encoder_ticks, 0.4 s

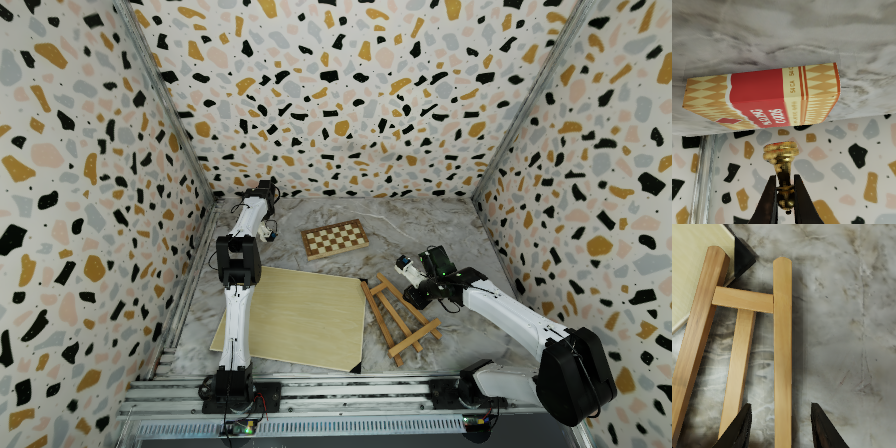R joints 22 74 46 -38 -7 -15, 259 -179 90, 32 25 -91, 62 -78 0, 42. L joints -2 149 138 -69 -45 108, 538 406 74, 15 69 -71, -97 25 4, 11. Camera -117 75 888, 63 -3 -77, -2 -100 2
2298,2894,2568,1614,1972,1878,42,2030,3746,3621,1268,1541,3273,11

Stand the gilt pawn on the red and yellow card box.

2298,2894,2568,1614,1972,1878,42,2029,3746,3581,1338,1522,3292,0
